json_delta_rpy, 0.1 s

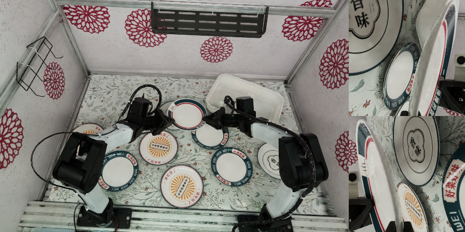R 397 -80 115, 29 84 -46, -18 -42 -89, 5. L 377 71 118, 42 -76 -49, 26 -42 87, 4. Camera -117 49 900, 56 1 -83, 5 -100 2

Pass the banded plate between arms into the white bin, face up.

{"right": {"position": {"x": 0.2, "y": 0.2, "z": 0.4}, "grip": 0.00}, "left": {"grip": 0.00}}
